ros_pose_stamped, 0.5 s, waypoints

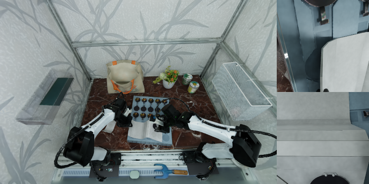R 175 -41 100, 7 58 -81, 98 -17 -3, 50. L 195 136 87, -10 -48 -87, -16 -86 49, 1. Camera -106 65 881, 60 1 -80, -2 -100 -3
right_pose: {position: {x: 0.1753, y: -0.0409, z: 0.1001}, orientation: {x: -0.732, y: -0.607, z: -0.225, w: 0.210}}
right_gripper: {position: 0.0497}
left_pose: {position: {x: 0.1946, y: 0.1361, z: 0.0871}, orientation: {x: 0.963, y: -0.088, z: -0.026, w: 0.253}}
left_gripper: {position: 0.0007}

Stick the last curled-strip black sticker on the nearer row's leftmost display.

right_pose: {position: {x: 0.1790, y: -0.0368, z: 0.1026}, orientation: {x: -0.726, y: -0.607, z: -0.242, w: 0.215}}
right_gripper: {position: 0.0504}
left_pose: {position: {x: 0.1950, y: 0.1362, z: 0.0872}, orientation: {x: 0.963, y: -0.086, z: -0.026, w: 0.254}}
left_gripper: {position: 0.0000}
